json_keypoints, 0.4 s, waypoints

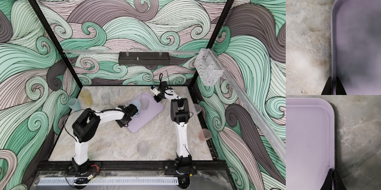R 558 -188 20, 39 35 -85, 66 -75 0, 6. L 315 93 20, 28 25 -93, 66 -75 0, 6. Camera -130 -64 879, 65 0 -76, 0 -100 0
{"right": {"points": [511.3, -229.6, 122.4, 549.9, -178.3, 20.2, 566.9, -197.7, 20.1]}, "left": {"points": [282.1, 63.3, 131.9, 323.9, 83.1, 20.4, 306.8, 102.6, 20.5]}}

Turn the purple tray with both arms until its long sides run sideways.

{"right": {"points": [481.0, -232.3, 156.9, 533.8, -188.1, 58.1, 544.4, -205.0, 58.2]}, "left": {"points": [294.8, 88.7, 161.2, 341.1, 104.7, 51.2, 330.3, 121.5, 50.9]}}
